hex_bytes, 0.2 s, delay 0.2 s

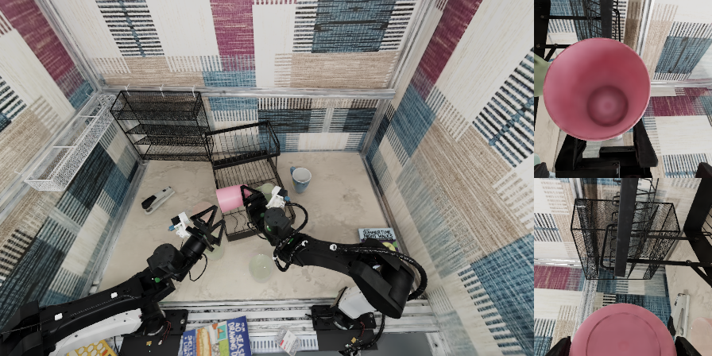R -76 639 441, -55 3 84, 8 100 2, 67. L -158 628 351, 51 -7 86, -7 -100 -4, 93. Camera 882, -1 78 63, 100 1 0

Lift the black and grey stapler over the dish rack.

9E25F993A7918635EEB979D26D97C690279BA2D3EC
